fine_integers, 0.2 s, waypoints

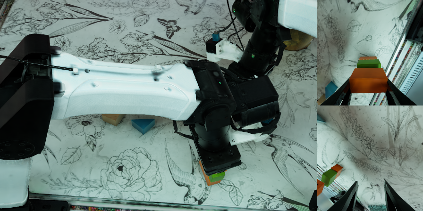R 291 -153 96, -12 14 -98, 77 -61 -18, 53. L 123 -91 99, 6 -19 -98, -95 -32 0, 60. Camera -158 12 701, 55 3 -83, 6 -100 1
29084,-15280,9620,-26728,-12828,744,5304,12341,-9136,9919,24423,-17600,2529,5967

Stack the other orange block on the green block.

29075,-15303,9603,-26737,-12832,754,5344,12258,-9013,8479,24502,-17469,2513,1896
